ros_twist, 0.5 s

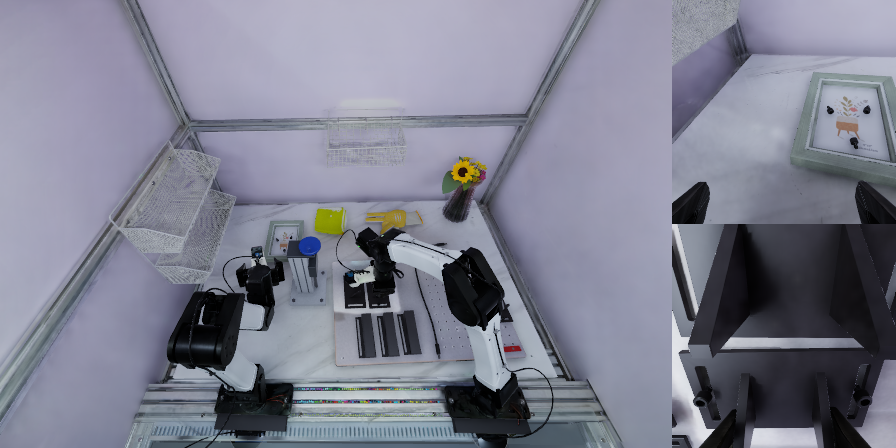R 318 -55 42, -1 -1 -100, 100 6 -1, 52. L 375 347 95, 89 32 -33, 29 -95 -12, 95. Camera -117 64 879, 65 3 -76, 2 -100 -3

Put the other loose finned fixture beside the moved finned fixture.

right_twist: {linear: {x: -0.002, y: 0.002, z: 0.000}, angular: {x: 0.00, y: 0.00, z: 0.01}}
right_gripper: {position: 0.068}
left_twist: {linear: {x: 0.000, y: 0.000, z: 0.000}, angular: {x: 0.00, y: 0.00, z: 0.00}}
left_gripper: {position: 0.095}
